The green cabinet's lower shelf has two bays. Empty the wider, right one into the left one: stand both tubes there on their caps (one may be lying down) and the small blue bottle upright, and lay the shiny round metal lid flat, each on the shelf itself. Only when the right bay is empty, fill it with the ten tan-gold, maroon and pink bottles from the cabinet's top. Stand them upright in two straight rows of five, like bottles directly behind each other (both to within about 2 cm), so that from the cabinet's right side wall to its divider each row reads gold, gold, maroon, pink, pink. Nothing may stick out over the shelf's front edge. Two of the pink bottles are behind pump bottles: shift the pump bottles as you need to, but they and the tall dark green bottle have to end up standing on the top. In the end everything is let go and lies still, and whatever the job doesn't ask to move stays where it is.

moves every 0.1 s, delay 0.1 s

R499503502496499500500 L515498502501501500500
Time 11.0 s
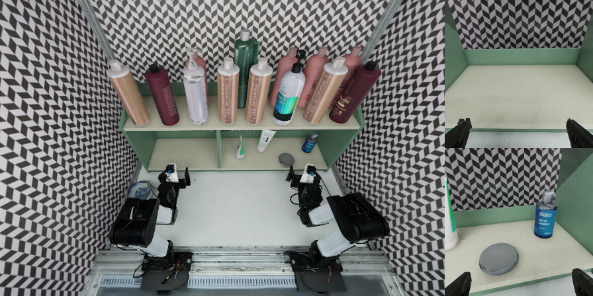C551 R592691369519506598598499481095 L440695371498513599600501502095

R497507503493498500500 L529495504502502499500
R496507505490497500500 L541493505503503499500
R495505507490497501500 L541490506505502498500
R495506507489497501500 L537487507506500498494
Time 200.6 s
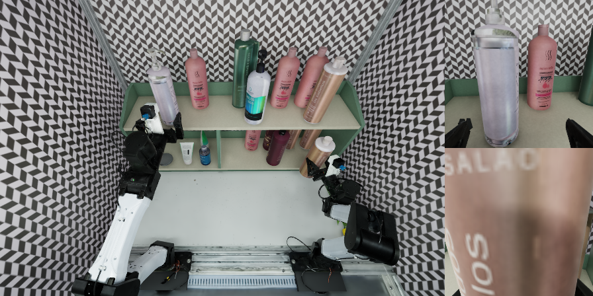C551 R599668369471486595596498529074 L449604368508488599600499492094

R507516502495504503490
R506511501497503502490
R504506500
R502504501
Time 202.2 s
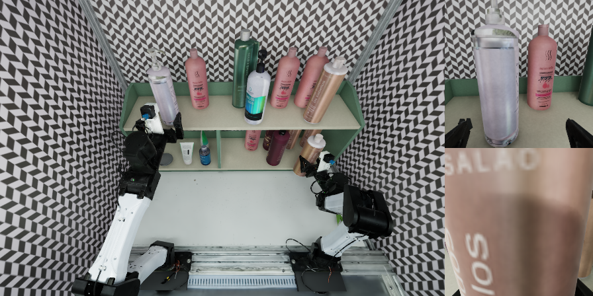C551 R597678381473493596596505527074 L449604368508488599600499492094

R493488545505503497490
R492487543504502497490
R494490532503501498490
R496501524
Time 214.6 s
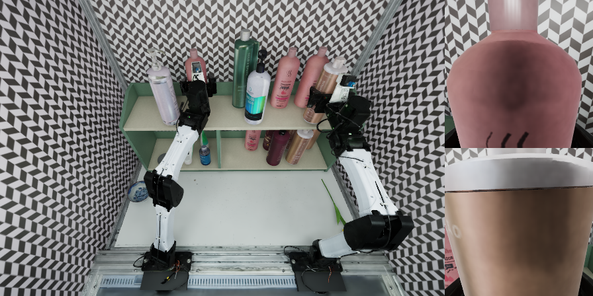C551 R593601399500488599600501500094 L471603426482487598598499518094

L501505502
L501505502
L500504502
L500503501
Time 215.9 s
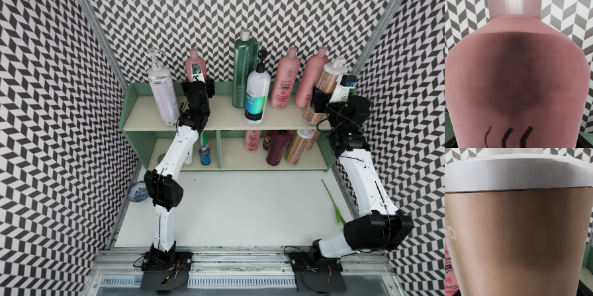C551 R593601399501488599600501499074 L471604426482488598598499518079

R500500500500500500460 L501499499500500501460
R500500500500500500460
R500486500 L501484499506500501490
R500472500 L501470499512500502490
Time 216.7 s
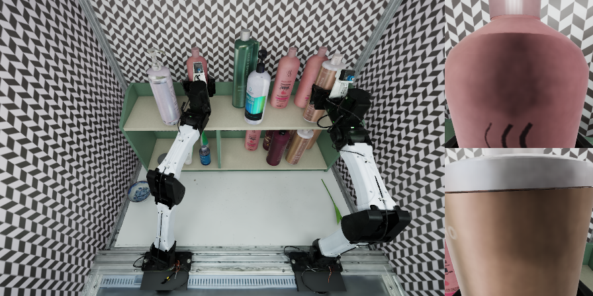C551 R593601402501495600600501499074 L472604428483486597598501518079

R500474488507500500490 L497472492510500500490
R500474488507500500490 L497472491510500499490
R500474489508500500490 L497473491510500499490
R500475489508500500490 L496473491509500498490
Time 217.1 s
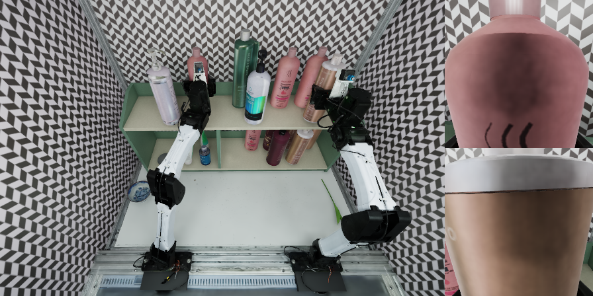C551 R593601402501496600600501499073 L472604428484486598598503517079

R500475489508500500490 L495474491509500497490
R500476490508500500490 L495474491509499497490
R500476490508500500490 L495475490509500496490
R500476490508500500490 L495475490508500496490
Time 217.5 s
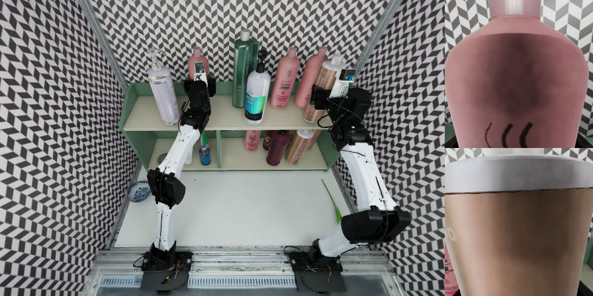C551 R593601402501496600600501499073 L472604429484485598598505517079

R500477490508500499490 L495476490508500496490
R500477490508500499490 L496477490508500496490
R500478491508500500490 L498477490508500496490
R500478491507500500490 L498479491507500497490
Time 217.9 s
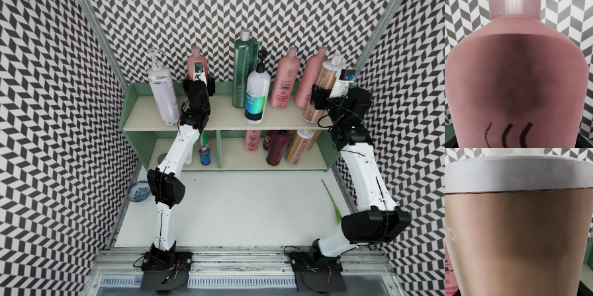C551 R593600401501496600600501499073 L471602429483483597598503517079

R500481493507500500490 L499483492505500497490
R500485495506500500490 L499487493503500498490
R500492499504500500490 L499489494503500498490
R500498502 L499493495
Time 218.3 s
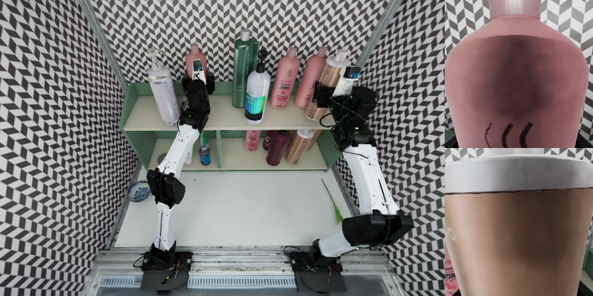C551 R593595399501491600600501500073 L471600428483480596598502518079

R500501504 L500495496
R500502504 L499496496
R500502504 L499497497
R500501504 L499497497
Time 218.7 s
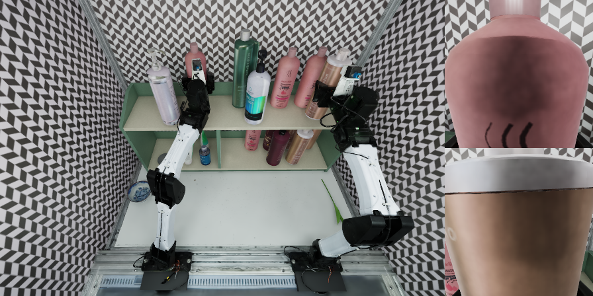C551 R593594398501490599600501500073 L471599428482479596598501518079

R500501504 L499497497
R500501504 L499498497
R500501504 L499498498
R500501504 L499498498
R500501504 L500497498
R500501504 L500497498
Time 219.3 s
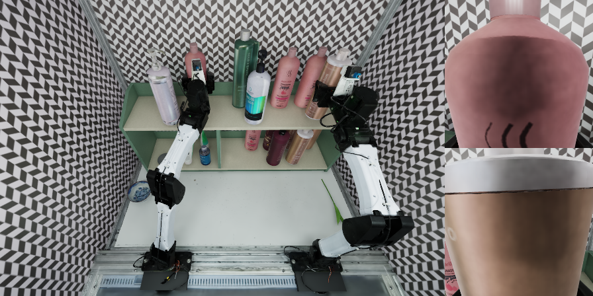C551 R593594398501490599600501500073 L471599427482479596598500518079

R500501503 L500498498
R500500503
R500499502
R500499502
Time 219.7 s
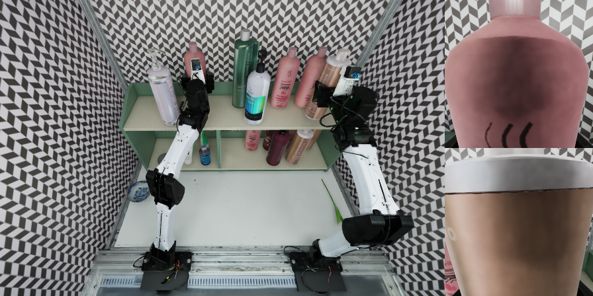C551 R593595399501491600600501500073 L470598427482478596598500518079

R500497501 L500502502
R500496499 L500502502
R500496499 L500502502
R500496499 L501502501
R500495499 L501502501
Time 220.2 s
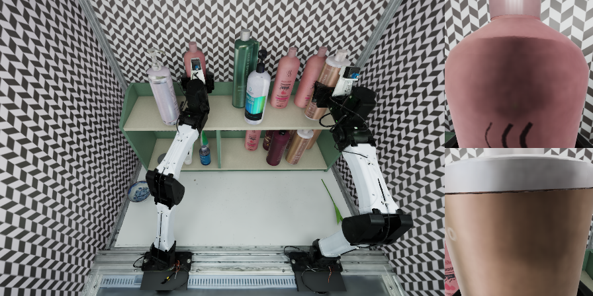C551 R593596400501491600600501500073 L470598427482478596598500518079

R500494498 L501502501
R500493498 L501502501
R500493498 L500502501
R500498491502500500490 L504505492
R500502484500500500490 L508507482498500500490
R500500473 L507502469499500500490
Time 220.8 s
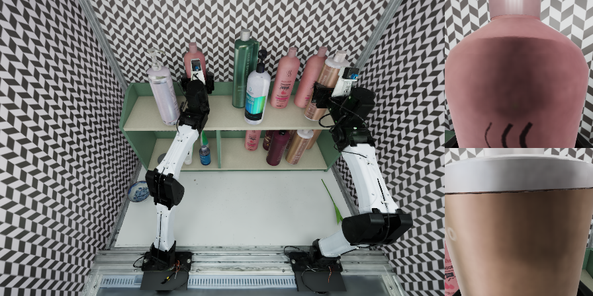C551 R593600400501494600600501499073 L470601426482481596598501519079

R500488461 L507488457503500499490
R500485453 L506479449506500498490
R500486453 L505481448505499498490
R500488455 L504486451504498498490
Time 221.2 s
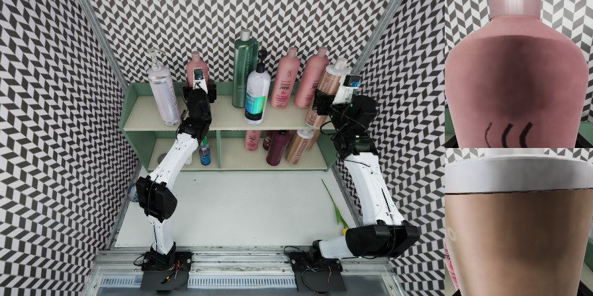C551 R593599390501493600600501499073 L474601412484481597599500517079

R500490457 L503493455503497499490
R501494459 L504501458
R502497461 L506506461499498502490
R504502463502499499490 L508509462498498503490
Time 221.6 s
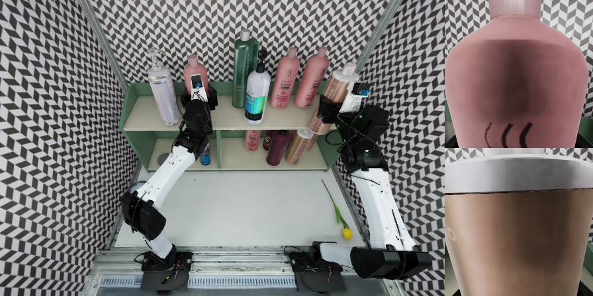C551 R592598379501491600600501499073 L474597395482478596598497518079

R507506465503499499490 L509509462497498503490
R509514473503500499490 L509509462497498503490
R508516482504500499490 L509509463497498503490
R507516490505499499490 L509510464497498503490
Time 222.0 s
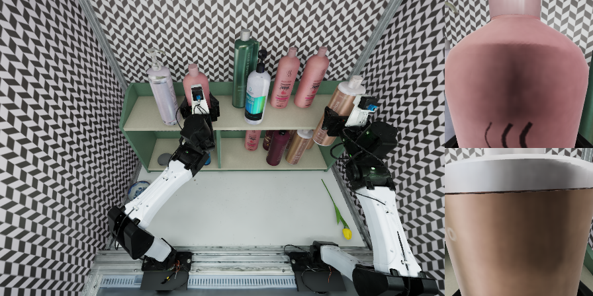C551 R595603370503493600600501497073 L476596382482477596598496518079

R507516495506498499490 L510512466496498504490
R508513496507499499490 L515520470495499505490
R508510494508499499490 L520528473495500506490
R507506493509499499490 L527541484493500508490
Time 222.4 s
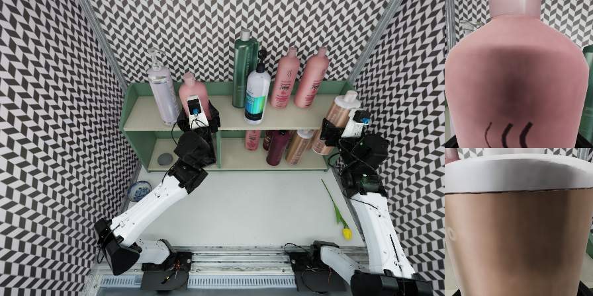C551 R599617371504496600600501496073 L476595366480475595598490518079

R507503491509499499490 L533550494492501509490
R507502492510499499490 L537556506491502511490
R507503492510499499490 L540559513491503513490
R507505493509499499490 L541560516491503514490
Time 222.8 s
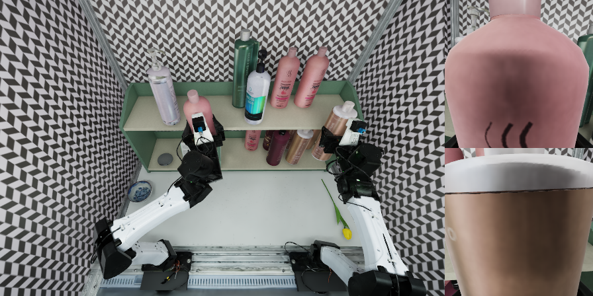C551 R603627370505495600600501495073 L480605360478478595597488519079

R507507493508499499490 L544562517491504514490
R507507494508499499490 L546566516490505515490
R507506494508498499490 L546568515490506515490
R507506495508498499490 L545568513491506514490
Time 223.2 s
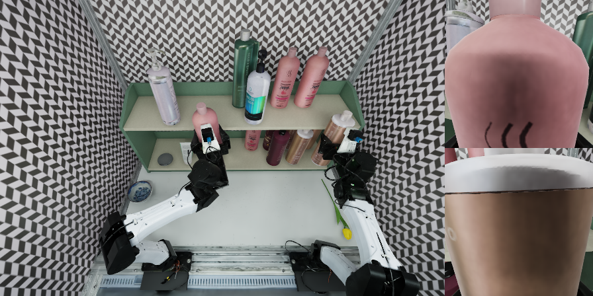C551 R606637370506496600600501494073 L486618361479480596598490519079

R507506497508499499490 L543567512492506513490
R506508499507499499490 L543567511492506512490
R507512501505499499490 L542567510492506512490
R509516502504499499490 L541567509492506512490
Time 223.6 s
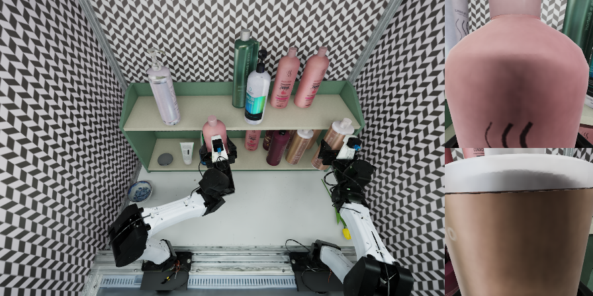C551 R608644369506494600600501494073 L492631361481483597598492518079

R510519501503499499490 L539567508492506512490
R510520500503500500490 L538568507492506512490
R509519499504499500490 L538569506492506512490
R509518499505499499490 L537569505492506511490
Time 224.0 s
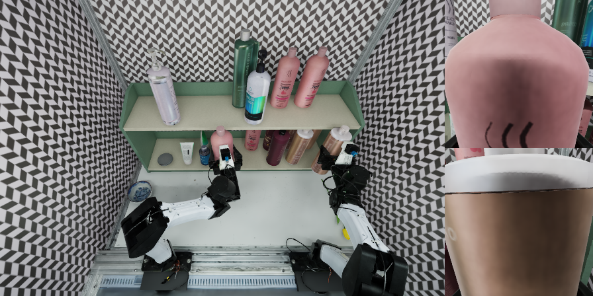C551 R612655369508496600600502492073 L498644362483485597598493516079

R508515499505499499490 L535567505492506512490
R505506499505499499490 L530557504493505512490
R505504499506499499490 L527552504494505511490
R506502499507499498490 L526548504494505510490
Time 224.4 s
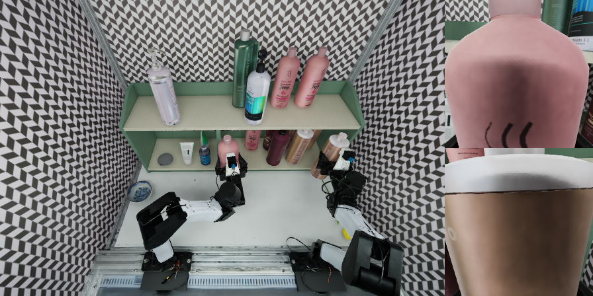C551 R614662369509497600600502491073 L503654362485487598599493514079

R507505499506499498490 L525548504494505510490
R506507499505500499490 L525548504493505512490
R504505499505499499490 L524546504493505513490
R503499499505499499490 L522541504493504513490
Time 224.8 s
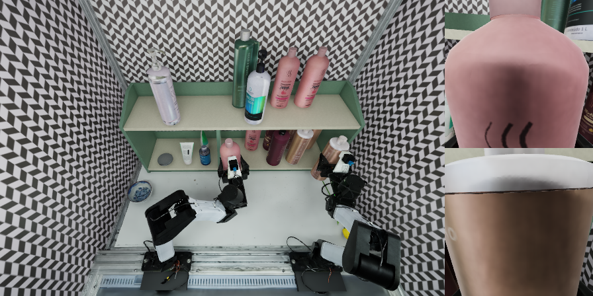C551 R616666369509495599600502491073 L505659362485487598599490514079

R503498499505499499490 L522539504494504513490
R504498499505500499490 L522539505494504512490
R504501499505500499490 L523539505494505512490
R505505499504500499490 L524539505494505512490
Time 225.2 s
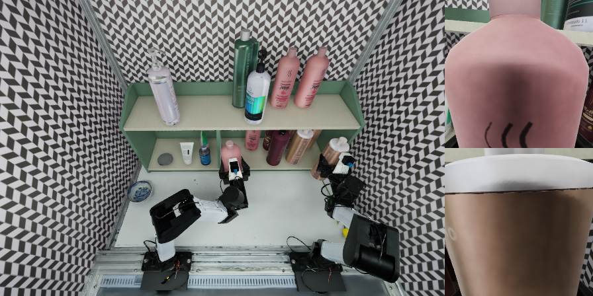C551 R617667369509492599600501491073 L507662362485487598598489514079

R505505499503500499490 L524536505494505512490
R504501499503499499490 L523534505494505512490
R502497498503499499490 L522531505494505513490
R501495498503499499490 L521529505495505513490
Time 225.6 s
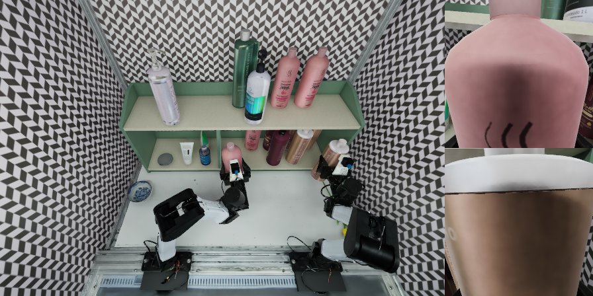C551 R618670370509491599600501491073 L507664362485488598598489513079

R500496498 L521528505495505513490
R501498499 L521529505494505513490
L521529505494505514490
L519527504494504513490
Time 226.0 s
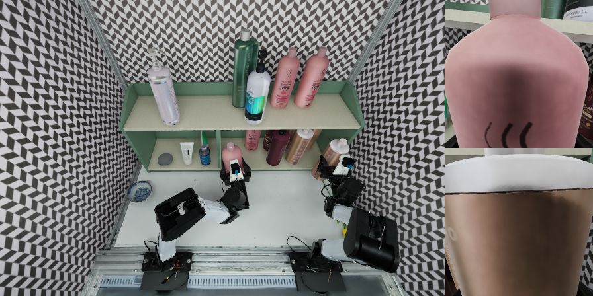C551 R618669369509490599600501491073 L508666363485488598599489513079

L516522503495504512490
L511514502496503509490
L506506501498502505490
R500497499
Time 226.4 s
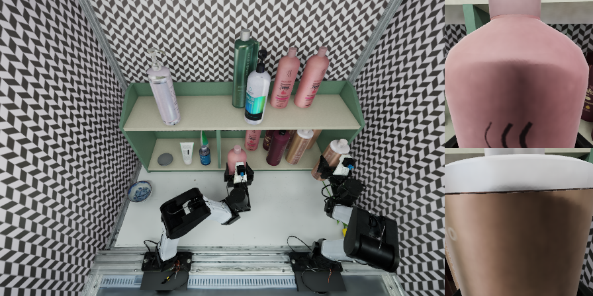C551 R618670369509491599600501491073 L513672363491491599600500509079

R500496499
R500496499 L497499500
R500496499 L497499500
R500495499 L497499500
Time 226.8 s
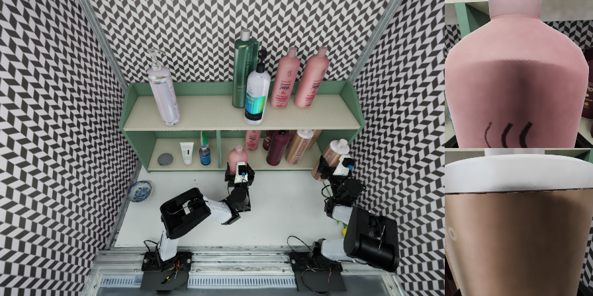C551 R618670369509491599600501491073 L513672363492491599600501509079

R500495499 L497499500
R500495500 L497499500
R499495500 L497499500
R499495500 L497499500
R499495500 L497499500
R500496507 L497501514
R500497514 L497502529501499500490
R501497521 L499504541502500500490
R502492525503501499490 L500509548
R502484526506501498490 L502513547501502504490
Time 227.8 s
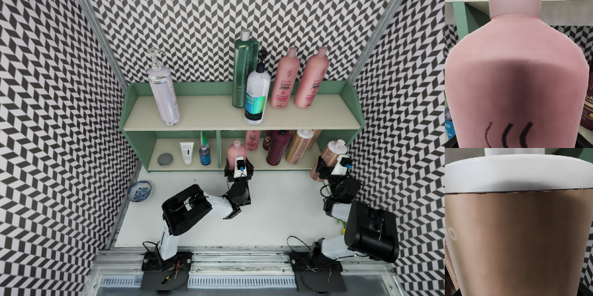C551 R618675373508496600600503492073 L511671373487489599599497513079

R503480526507501497490 L506513545500504504490
R504481526507502497490 L509508544501505503490
R504483525507502497490 L508504545501505502490
R503484525506502497490 L507500546501505502490
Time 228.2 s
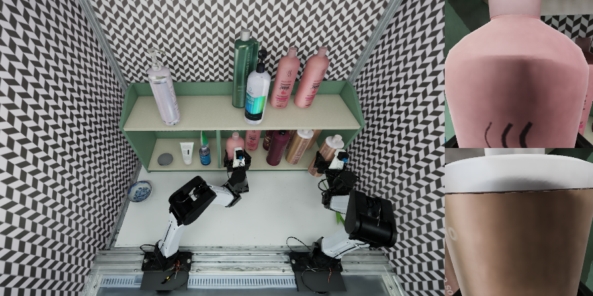C551 R619675381508494599600503492073 L512675388487489599599499513079

R502484525506501497490 L505498546501504501490
R503482525506501497490 L504498546500504501490
R503482526506501497490 L504499545500504501490
R503482526505502497490 L504499545500503501490
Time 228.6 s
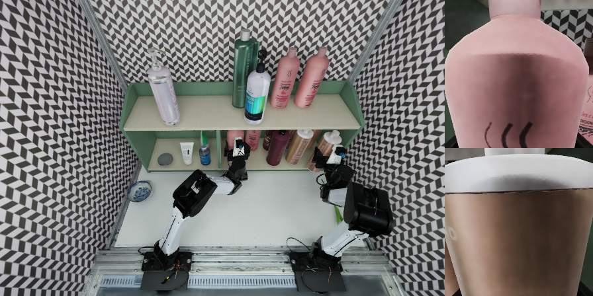C551 R620675387508494599600503492073 L512674401489488599599500512079

R502483526505502498490 L503498545
R502485525504501498490 L502497545
R502488525503501498490 L501495545
R502490519502501498490 L500494531
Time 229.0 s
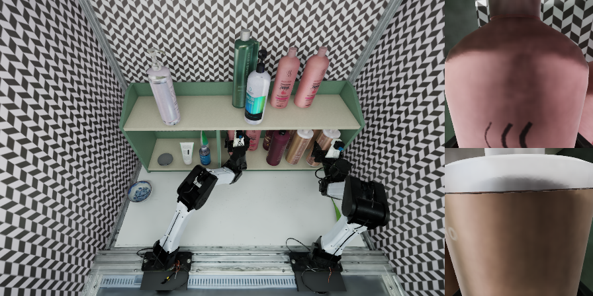C551 R620673395508490599600502492073 L513676417490490599599501510079

R502497518 L499500526
R501502517 L499504521
R501503517 L500503520
R500504512501502498490 L499505513502501499490
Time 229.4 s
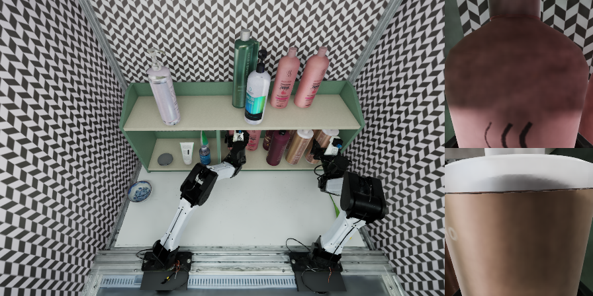C551 R621677400508493599600503492073 L514680425492492599600503509079

R499499508503502498490 L496503507
R499495506504501497490 L495498504504499497490
R500497505504501497490 L495499503504499497490
R500499505503501498490 L495501503504499497490
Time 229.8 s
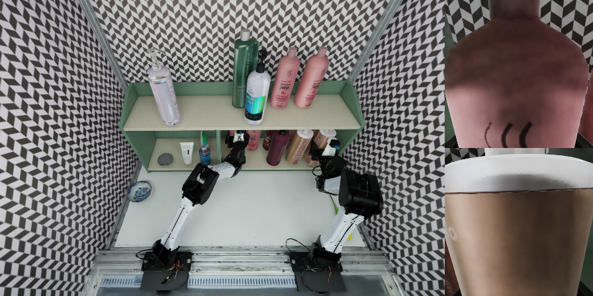C551 R621680400509492599600503491073 L515683426493493599600504508079

R500502505 L494504503503499498490
R500505505 L494507503503499498490
R500508505 L495509503
R500508505 L495510503
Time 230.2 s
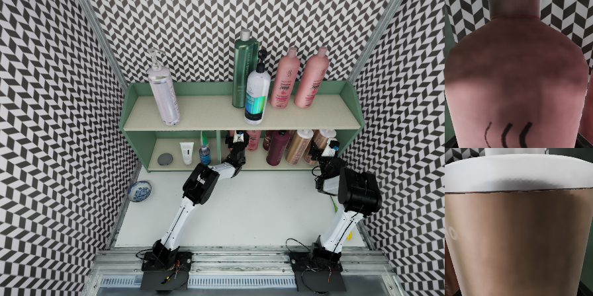C551 R621680400509489599600502492073 L515683426493491599600502508079

R500509505 L495509503
R500509505497501500490 L495509503
R500509505496501500490 L495509503
R500509505496501500490 L495509503
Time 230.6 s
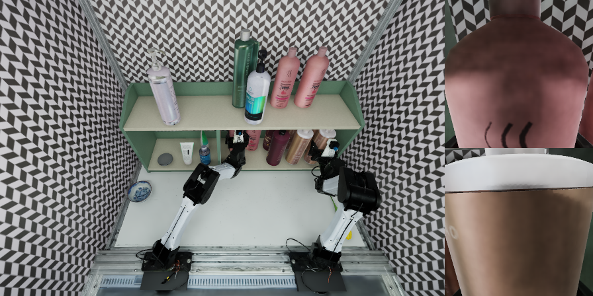C551 R621680400508488599600502492073 L514683426492490599600501508079

R500509505496501500490 L495509503
R500509505496501500490 L495509503
R501508504496501501490 L496508503
R501508502496501501490 L497508502498499502490
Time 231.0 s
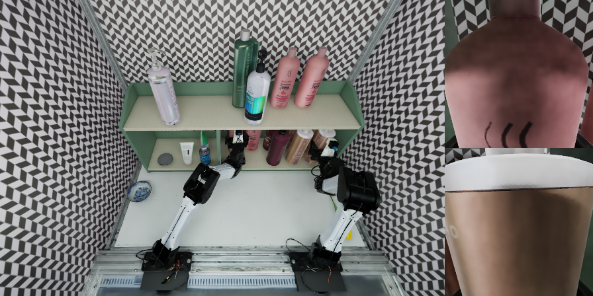C551 R621680401509488599600501491073 L514683426492488599600499508079

R501508501497500501490 L497508502497499502490
R500508500497500501490 L498508502497499502490
R500508500497500501490 L498508502497499502490
R500508500497500501490 L498508502497499502490
R500508500497500501490 L498508501497499502490
R500507500497500501490 L498507501498499502490
R500508500497500501490 L498507501498499502490
R500507500 L498507501498499502490
R500507500 L498507501
R500507500 L498507501
R500507500 L498507501
R500507500 L499506501
R500507500 L499506501
R500507500 L499506501
R500507500 L499506500
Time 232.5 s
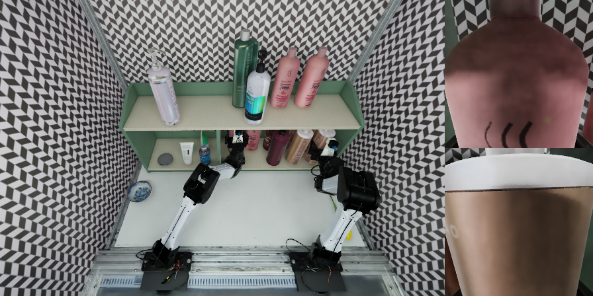C551 R621680402509488599600501491073 L514683426492488599600499508079

R500507500 L499506500
R500507500 L499506500
R500507500 L500506500
R500506500 L500506500
R500506500 L500506500
R500506500 L500506500
R500506500 L500505500
R500506500 L500505500
R500506500 L500505500
R500506500 L500505500
R500506500 L500505500
R500506500 L500505500
R500506500 L500505500
R500506500498500500522 L500505500498500501516
R500505500498500500522 L500505500498500501516
R500505500498500500519 L500505500499500501515
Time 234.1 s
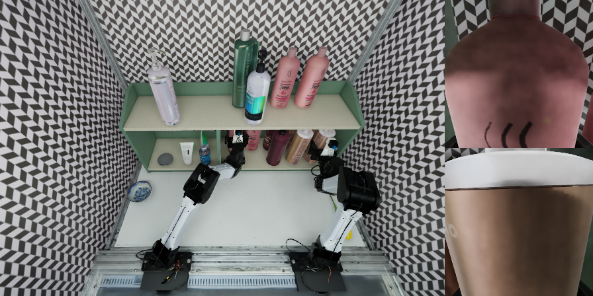C551 R621683402510493599600502490093 L513684427492489599600502509093

R499493498504500499500 L504500497
R499487498506500498500 L506498496
R499485498507499498500 L506497496
R499485499507499498500 L506497496
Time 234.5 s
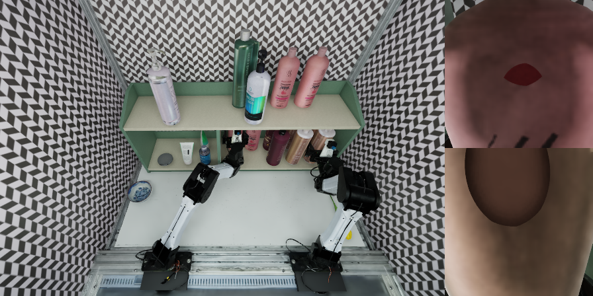C551 R621685402510496599599503490094 L512685428492490599600503509094

R499487499506499498500 L504497497
R499490499505499499500 L501497498
R499495499 L501497498
L501497498
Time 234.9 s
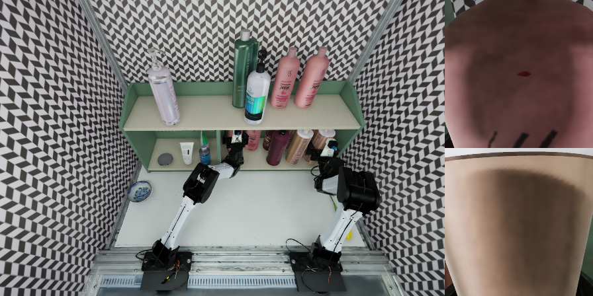C551 R621681402510490599600501490094 L512685427492490599600503509094

R499502500 L501497499
R498493488501500499500 L501484486503500497500
R497481475504500498500 L502470474506500495500
R496475465506499498500 L502465462506499494500
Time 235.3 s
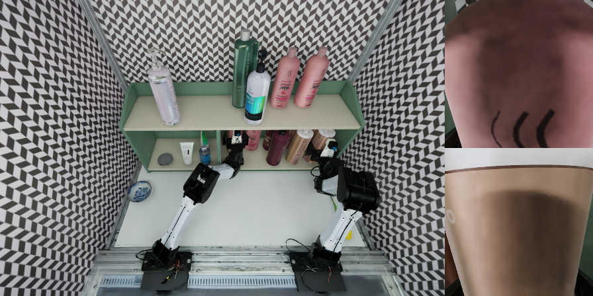C551 R620683399509492599600502491094 L513689424492491599600503509094

R497462462509499497500 L501449458509499492500
R498462460509500497500 L499443456510499491500
R497471460506500498500 L498447455510499492500
R495476459502500500500 L497458455508499494500
